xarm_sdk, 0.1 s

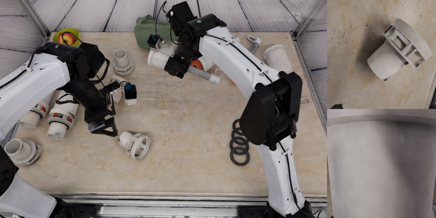R 486 -30 123, 36 20 -91, 88 -40 26, 71. L 259 164 128, -21 -34 -92, -92 -25 30, 78. Camera 5 1 695, 47 2 -88, 1 -100 -1
right.set_servo_cartesian([486.3, -29.8, 122.6, 164.3, -18.3, 70.8])
right.set_gripper_position(704)
left.set_servo_cartesian([258.8, 163.5, 128.5, 161.8, -15.1, -70.1])
left.set_gripper_position(773)

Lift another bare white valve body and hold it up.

right.set_servo_cartesian([486.3, -29.8, 122.7, 164.3, -18.2, 70.8])
right.set_gripper_position(538)
left.set_servo_cartesian([262.1, 159.9, 115.0, 169.0, -25.9, -96.3])
left.set_gripper_position(783)
